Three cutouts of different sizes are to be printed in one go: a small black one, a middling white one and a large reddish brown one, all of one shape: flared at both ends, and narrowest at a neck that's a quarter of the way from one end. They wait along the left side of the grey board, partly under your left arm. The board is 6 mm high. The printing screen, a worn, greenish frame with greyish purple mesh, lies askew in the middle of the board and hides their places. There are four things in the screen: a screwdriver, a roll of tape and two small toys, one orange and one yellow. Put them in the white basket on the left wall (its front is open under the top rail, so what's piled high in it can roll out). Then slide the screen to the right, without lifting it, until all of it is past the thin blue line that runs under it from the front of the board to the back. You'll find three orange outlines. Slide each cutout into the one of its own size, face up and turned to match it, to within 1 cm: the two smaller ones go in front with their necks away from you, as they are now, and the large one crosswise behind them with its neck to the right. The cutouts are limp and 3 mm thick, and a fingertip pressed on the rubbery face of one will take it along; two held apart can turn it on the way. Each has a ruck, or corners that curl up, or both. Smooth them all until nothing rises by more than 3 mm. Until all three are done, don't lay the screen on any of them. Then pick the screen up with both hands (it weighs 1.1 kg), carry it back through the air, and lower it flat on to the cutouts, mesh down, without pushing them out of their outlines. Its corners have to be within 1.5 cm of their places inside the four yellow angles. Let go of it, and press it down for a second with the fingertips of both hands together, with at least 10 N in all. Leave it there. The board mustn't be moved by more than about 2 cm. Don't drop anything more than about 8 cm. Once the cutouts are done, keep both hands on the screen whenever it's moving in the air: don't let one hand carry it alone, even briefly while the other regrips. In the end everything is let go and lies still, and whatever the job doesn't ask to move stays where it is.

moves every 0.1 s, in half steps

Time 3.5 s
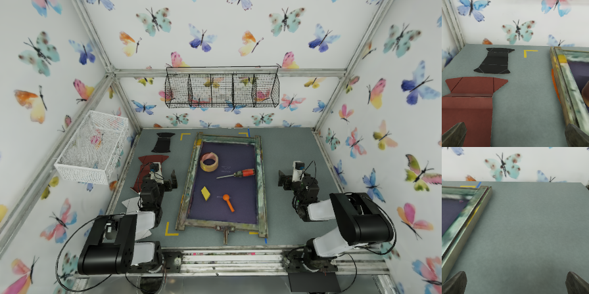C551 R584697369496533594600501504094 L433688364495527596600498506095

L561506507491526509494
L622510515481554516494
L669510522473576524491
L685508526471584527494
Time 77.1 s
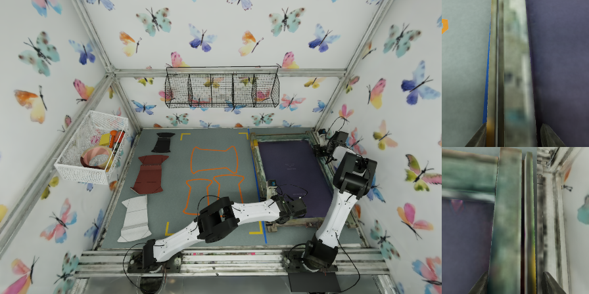C551 R643713417505574567599487507049 L555712340498574567600502502049

R539490497502508495500 L506500499
R530490499501506493500
R522492501501506493500 L498502496
R517492503502504495500 L495502498
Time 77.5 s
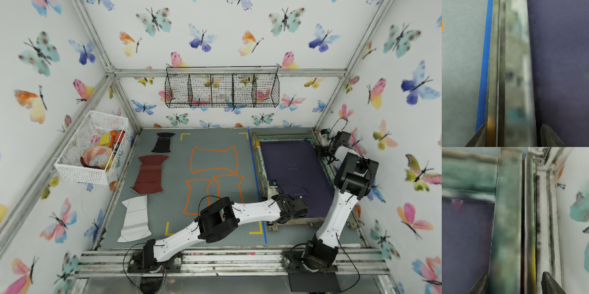C551 R645713416506574567599487506049 L556712340499574568600500502049

R514492502502504495500 L495504498
R514492502502504495500 L493504499
R512492503502504495500 L493504499
R511494504 L493502499
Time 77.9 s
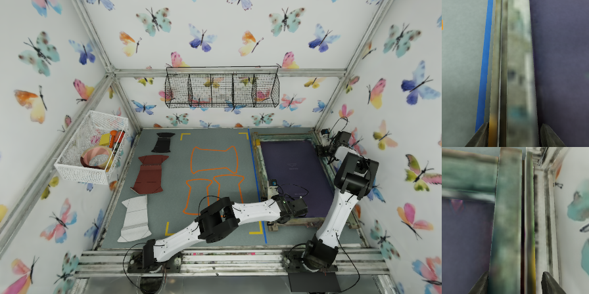C551 R646713416508574567599485505049 L556712340499574567600500502049

R508494503 L496500500
R506494504 L496500500
R502494504
R502494504
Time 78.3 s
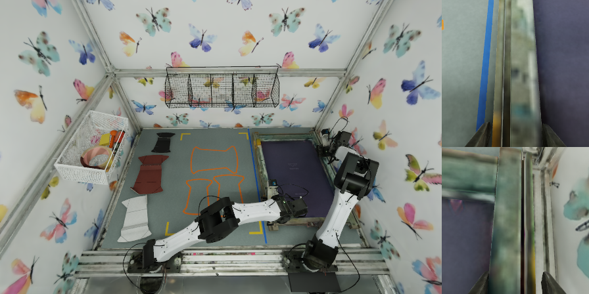C551 R647713416509574566599484504049 L556712340498574567600500502049

R502494504
R500496504
R500496504
R499496503
R497496504
R497496504
R497496504
R496498502
R496498502
R496498502
R488490503 L496476497
R479482503 L496450495
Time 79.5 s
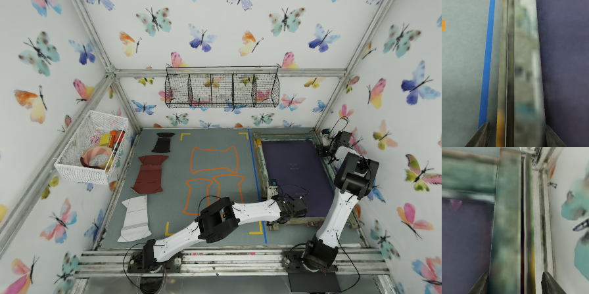C551 R647713416510574567599484503049 L556712340498574567600501502049

R477472502 L494426496
R472460502 L494402496
R475446503502498504512 L491386495
R475430503502498508512 L491374495
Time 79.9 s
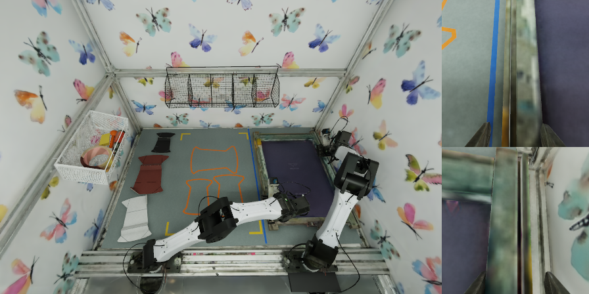C551 R648712417513574566598482501057 L555706340496574567600504502049

R470422507501496517510 L468356493499498498500
R461422507500494529500 L448344493497496499500
R456428505499494536505 L427356495497494495500
R445450497494492545500 L420374498498492490500
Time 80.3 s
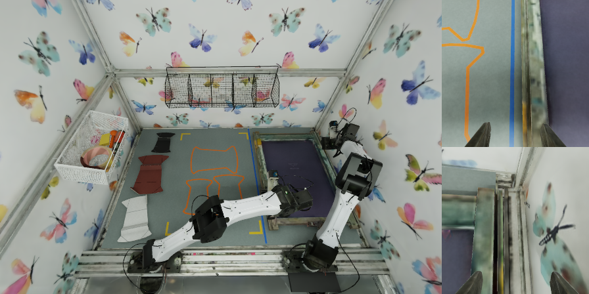C551 R653699421514570570599484496065 L548689338494575566600506503049

R425488487487486544500 L402410502497490493500
R430508482488486535500 L396438505494488496500
R432528477485486529500 L391462503491490500495
R433534476484486527500 L393470502491490500495
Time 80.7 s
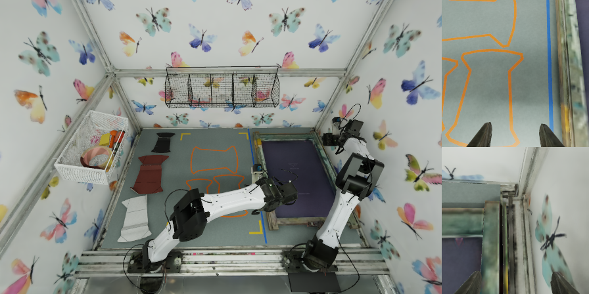C551 R652695422510569572599490496066 L530683339485576564599512509046

R433534476483486526500 L385474501490490498500
R434534478483486526500 L383476500492492497500
R437530479484486523500 L375482501493492499500
R443526483487488519500 L373486502492494502500
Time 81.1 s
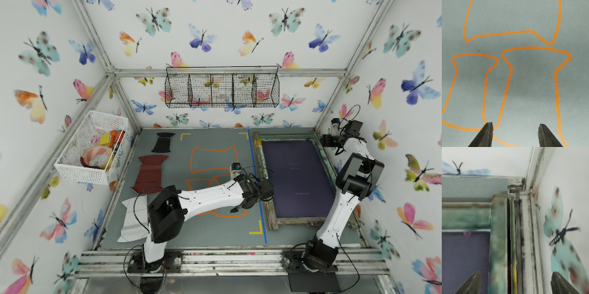C551 R649697420504572569600496498066 L507682339476577559597519515045

R457520485490490516500 L367494505490496502495
R470510492494494510500 L364502507491496504495
R479498499497496504500 L361510506491498504495
R490494502 L363516509494500505500
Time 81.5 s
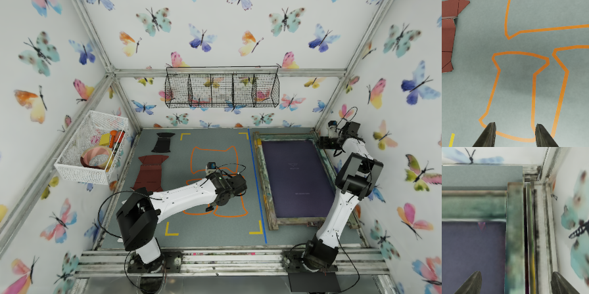C551 R645700418498575566600502502066 L481685339466577554594528520039

R499492503 L363524514494502505500
R505490502 L364528520494502507500
R507490501 L364534526497504508500
R507490501 L366536530498506510500
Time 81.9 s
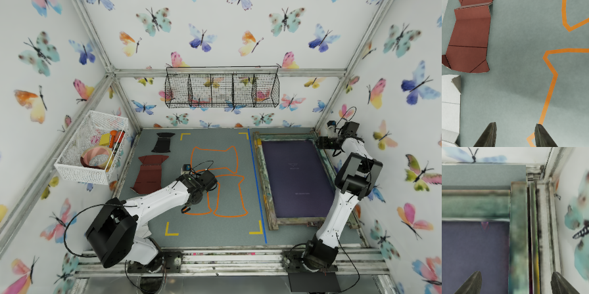C551 R644700418497575566600502502066 L453692340456577546590537524038

R507490501 L364538531499504512494
R507490501 L364534531499504512494
R505490502 L379528524502500508500
R505492502 L391522518503496507500
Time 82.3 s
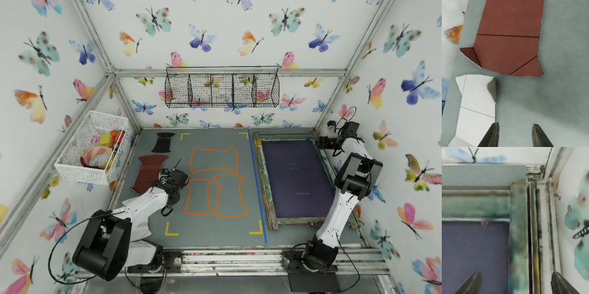C551 R644700418497575566600502502066 L426701339445575536583548528033

R505492502 L426516508503494501500
R505492502 L451516499503490496500
R504496503 L481506507506496495500
R504498503 L498500510508500494500
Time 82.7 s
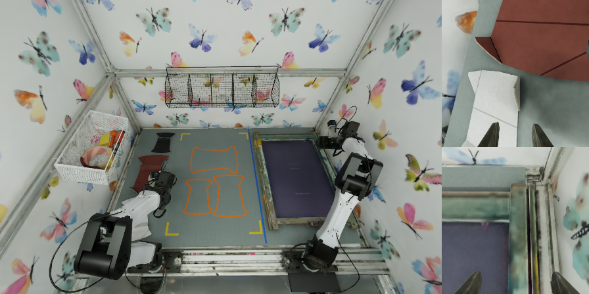C551 R644699418498575566600502502066 L417704336441575530580551532033

R504498503 L508496516508504494500
L508494516508504494500
L507496514507504492500
L507496514507502492500
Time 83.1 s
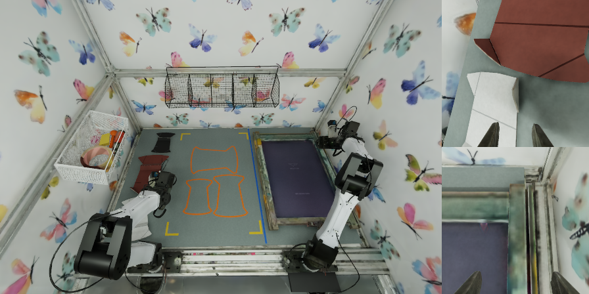C551 R644699418498575566600501502066 L417704337442575531581550531033

L506496513506502495500
L504494509506502495500
L503494507
L502496504
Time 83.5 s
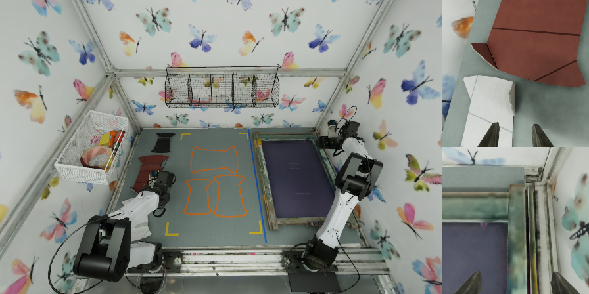C551 R644699418498575566600501502066 L418704338444576534582547532033

hold
hold
hold
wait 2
L488512503
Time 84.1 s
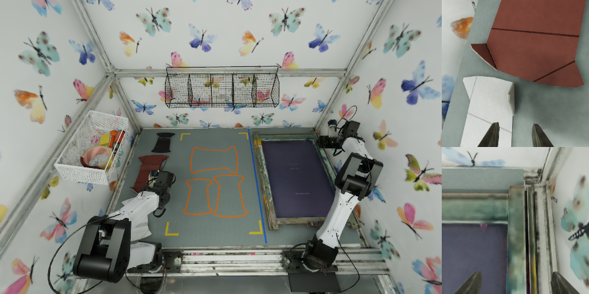C551 R644699419498575567600501502066 L418704338444576534582546533033

L479522508498498501500
L473532513
L475538518
L480534523
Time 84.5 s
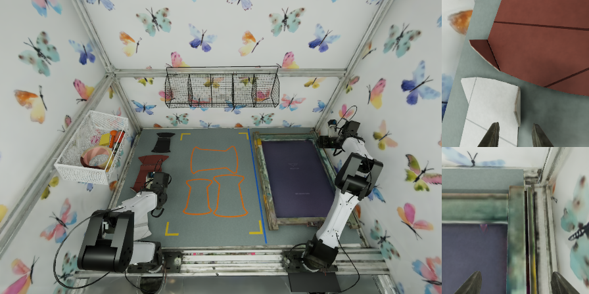C551 R644699419498575567600501502066 L413709338443576531581547534033

L483528526
L490520525
L492514521
L499510516503502501491
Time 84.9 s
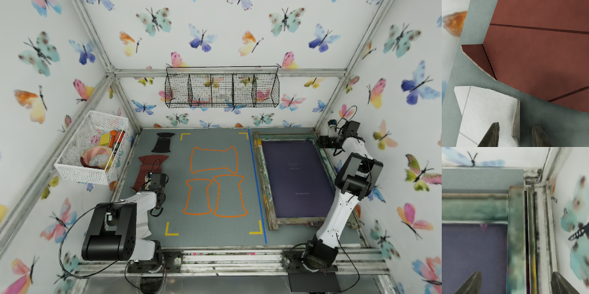C551 R644699419498575567600501502066 L411712341443576532582547533031

L501506511503502501491
L503506507500502500483
L503504505500502500487
L504504505500500500490
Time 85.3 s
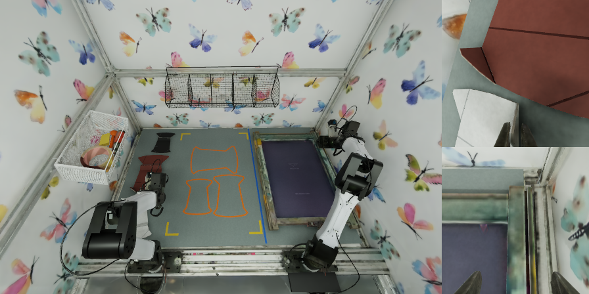C551 R644699419498575567600501502066 L411712342443575533582547534011

L504504505
L504506503500502500490
L502504504500500500492
hold
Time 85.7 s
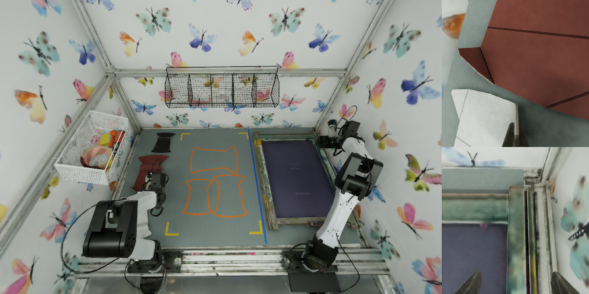C551 R644699419498575567600501502066 L411713342443576533582547534003

hold
hold
L505502496500496500498
L506502489497494499498
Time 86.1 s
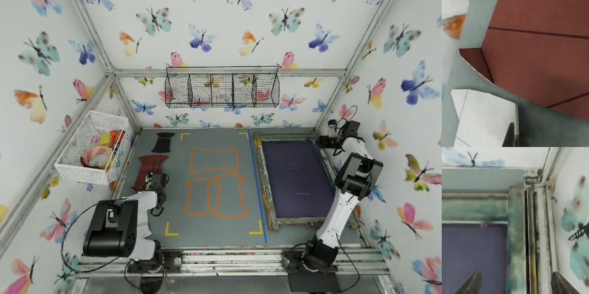C551 R644699419498575567600501502066 L411713342442575533581548534003

L514502482497490499498
L520500477497488499498
L531500472496486500498
L537500470496484500498
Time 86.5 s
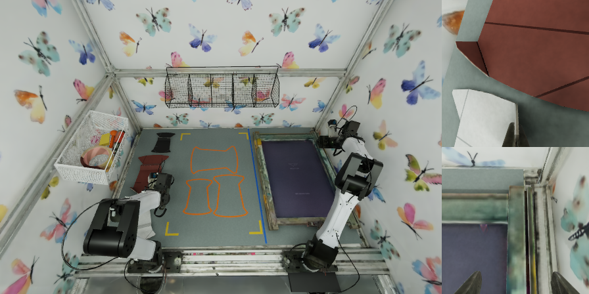C551 R644699419498575567600501502066 L415712341441575532580548536003

L547500469495486503498
L553500471495486503498
L561500474495488503498
L561500476495488503498
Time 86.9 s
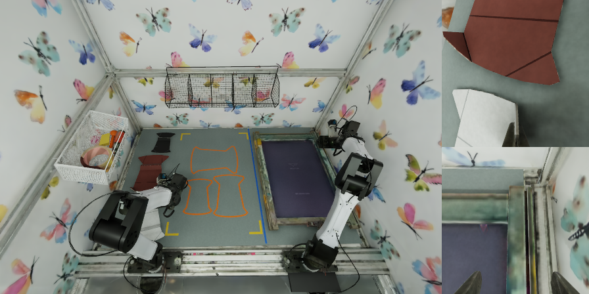C551 R644699419498575567600501502066 L425713339440574530579550536003

L566500480495490503498
L565498483495492503498
L567498486495492503498
L568498490496494502498
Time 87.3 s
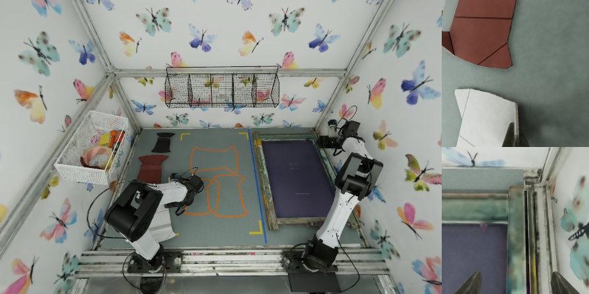C551 R644699419498575567600501502066 L438713340438573531578552534003

L567498493496496502498
L566498495495496503498
L568498499494496501498
L568498503495498503498
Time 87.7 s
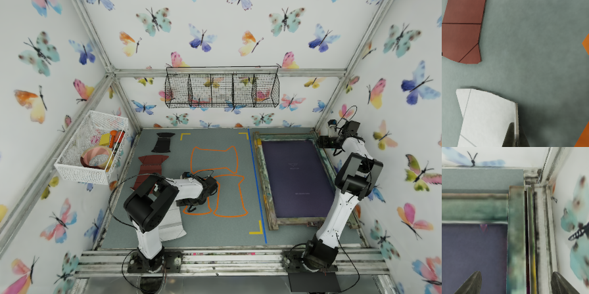C551 R644699419498575567600501502066 L451713342438572532578554531003

L568498503495498503498
L567498506495500503498
L566498509493500503498
L565498511493502503498
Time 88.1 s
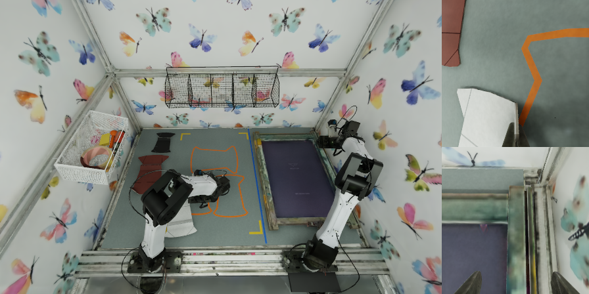C551 R644699419498575567600501502066 L463713346438571533579555528003

L566498513494502505498
L564498514494502505498
L563498517494504505498
L560498518493504508498
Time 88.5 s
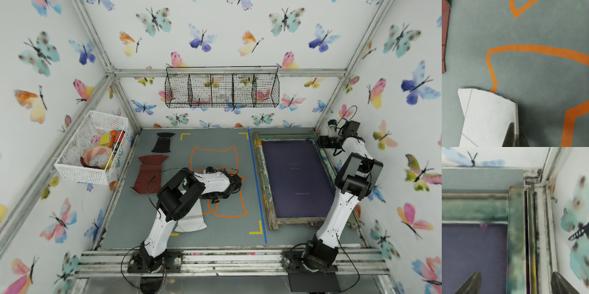C551 R644699419498575567600501502066 L475713351439571535579556524003

L558498519493506508498
L557498522493506508498
L555498523491506509498
L553500524492508511498
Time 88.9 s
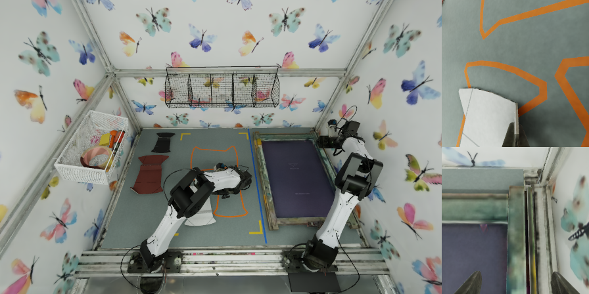C551 R644699419498575567600501502066 L487713357440570537580557521003

L552500526490508511498
L549502525490510511498
L548502526493510508498
L542502524493510508498
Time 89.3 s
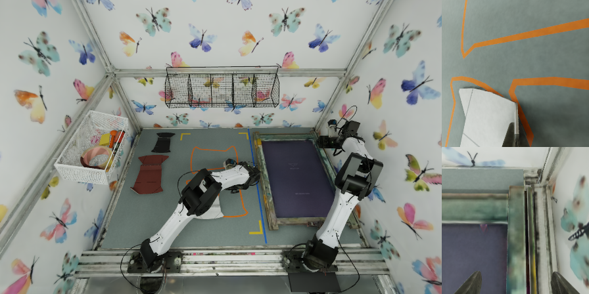C551 R644699419498575567600501502066 L497713363441570540580557517003

L537504522495506504498
L534504520497506504498
L521504512498504501498
L516504506498502501498
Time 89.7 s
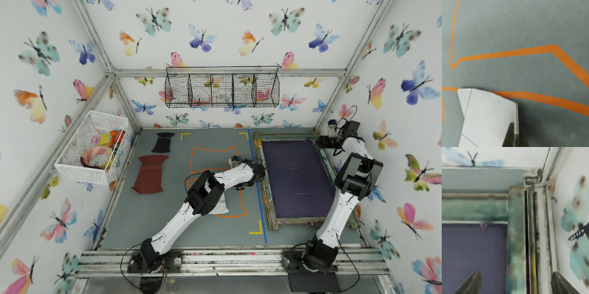C551 R644699419498575567600501502066 L504713368444571543582555517003

L507504501
L504504498
L497504493495500504498
L494504492494500507498
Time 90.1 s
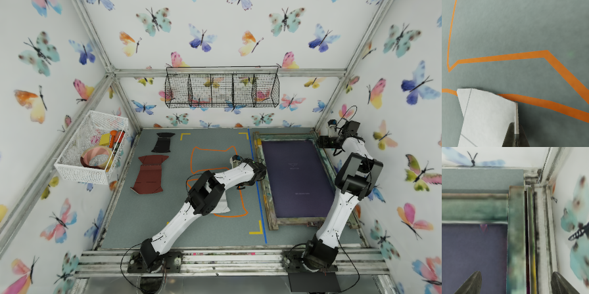C551 R644699419498575567600501502066 L505713369445571544583554517003

L494504492494500507498
L494504492494500507498
L494504492495500504498
L494504492495500504498
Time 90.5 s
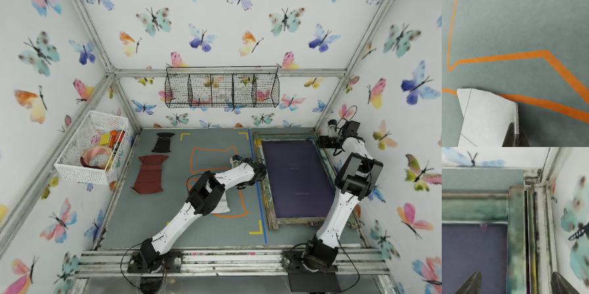C551 R644699419498575567600501502066 L505713369444571543582554517003

L494504492
L494504492
L495504494
L494504496
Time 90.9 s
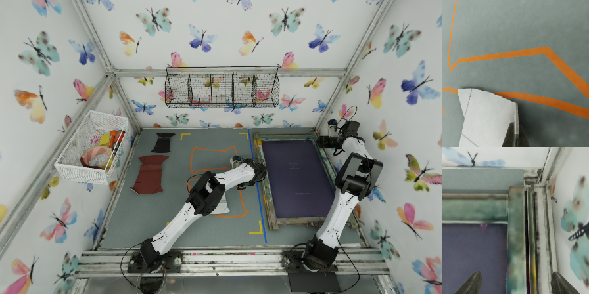C551 R644699419498575567600501502066 L505713368444571543582556516003

L495504498
L495504498
L496504497
L497502499
L497504499
L497502499
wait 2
L497502499500500500514
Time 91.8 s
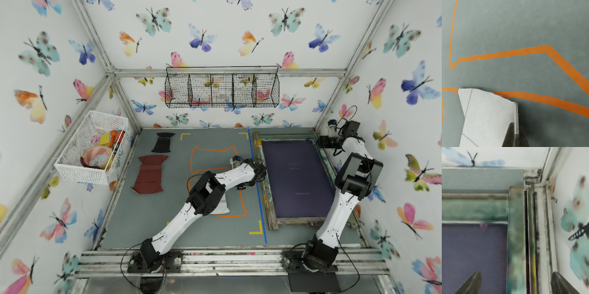C551 R644699419498575567600501502066 L505713368443571542581556515003

L495500498500500500511
L496494497500500500517
L502482499504500498509
L512472492502500495508
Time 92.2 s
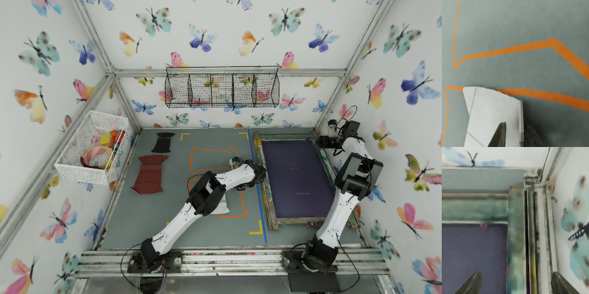C551 R644699419498575567600501502066 L503713367441569542579559514021

L521464488504500494500
L528454485503500492500
L537446480505500491500
L529444506506498475500
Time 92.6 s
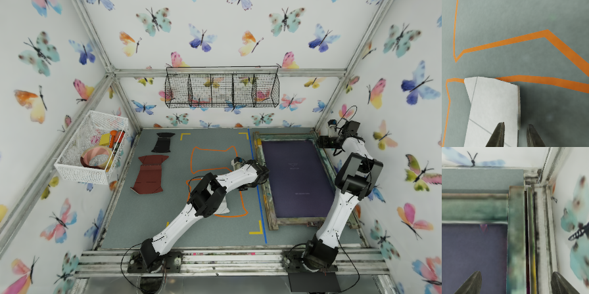C551 R644699419498575567600501502066 L507711363443572540581557513023

L516448530504496461500
L502452541499492436489
L500438551501488413489
L512428554504490401489
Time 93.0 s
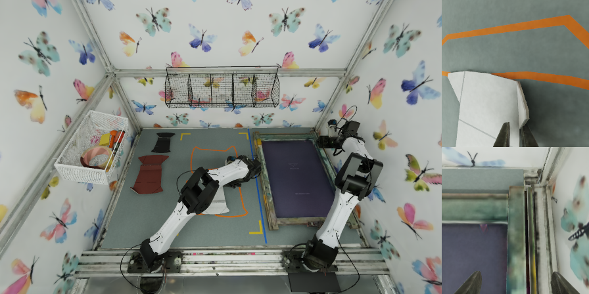C551 R644699419498575567600501502066 L501712363456586528590540516012

L529434557510496398495
L544450552512504413500
L548462546512508428500
L550456545516508448500
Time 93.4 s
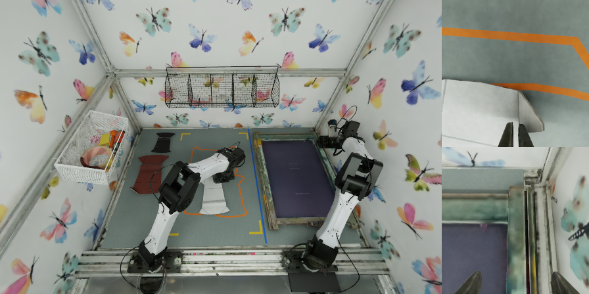C551 R644699419498575567600501502066 L500712366487597521597509521008

L546448540521508464500
L538438538521506475500
L530436535522506481500
L524436533523504483500
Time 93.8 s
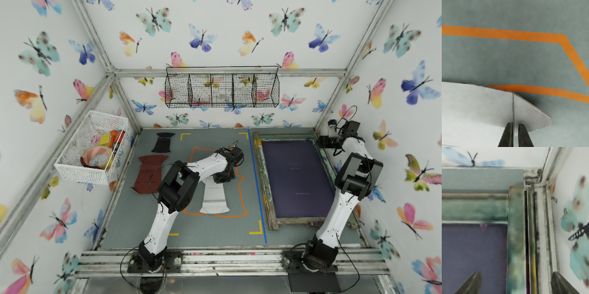C551 R644699419498575567600501502066 L503713366494598521598502520008

L521436534522504485500
L516440530521502488500
L510456522514502493500
L505476515510500498500
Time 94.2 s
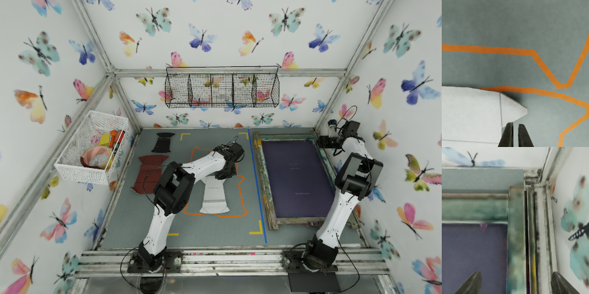C551 R644699419498575567600501502066 L505706369501596528598494518008

L500492509
L497498508
L498498505
L500498504
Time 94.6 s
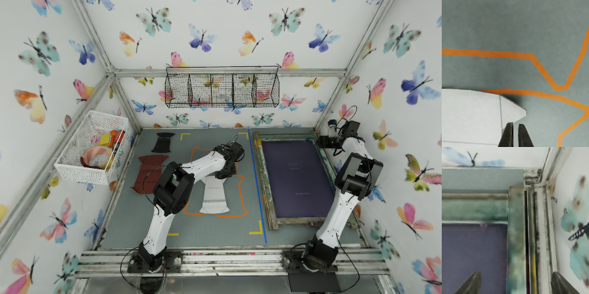C551 R644699419498575567600501502066 L505705370500595530598494518008

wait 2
L499504498
L498506496
L498504496
L498504496
L498504496
L498504496
L494516501498496501500
L489528505498492501500
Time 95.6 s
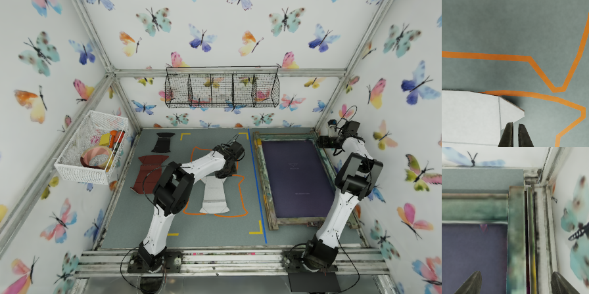C551 R644699419498575567600501502066 L505704371501595531598494518008

L491538504498492501500
L493550503498492501500
L496556500496494502500
L499558498495496503500
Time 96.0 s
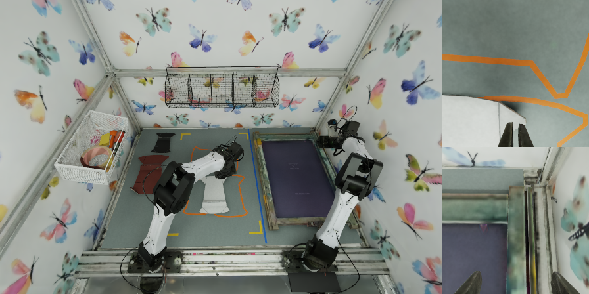C551 R644699419498575567600501502066 L505707372501595532598492520008

L499556498495496503500
L500554496495498503500
L498550492
L498548490495498503500
